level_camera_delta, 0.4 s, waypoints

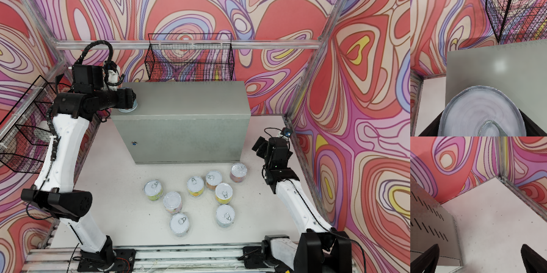R 270 677 502, 22 44 87, 89 28 -37, 93. L -305 481 585, 11 56 82, 99 0 -14, 75. Camera 880, -1 78 63, 100 1 0

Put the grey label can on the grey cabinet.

R500500500 L501502500499500500519
